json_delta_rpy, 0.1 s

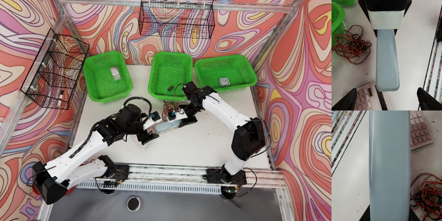R 236 -47 152, -22 47 -86, 91 42 -1, 36. L 180 77 200, 28 -66 -70, -92 -40 1, 79. Camera -117 13 963, 46 1 -89, 4 -100 1

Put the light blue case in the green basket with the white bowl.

{"right": {"grip": 0.00}, "left": {"position": {"x": 1.6, "y": -2.4, "z": -3.3}, "rotation": {"roll": 0.1, "pitch": -0.1, "yaw": 0.0}, "grip": 0.88}}
